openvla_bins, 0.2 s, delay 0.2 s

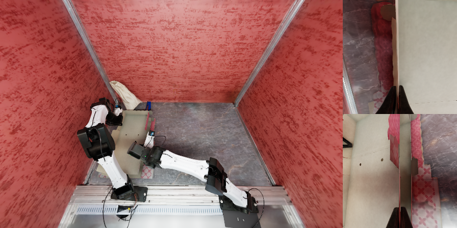R -161 202 695, -32 -3 95, 91 28 32, 2. L -375 77 832, 10 47 88, 100 -4 -9, 2. Camera 800, 1 -63 -77

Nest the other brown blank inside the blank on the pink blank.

128 128 128 128 128 128 0 128 128 128 128 128 128 0
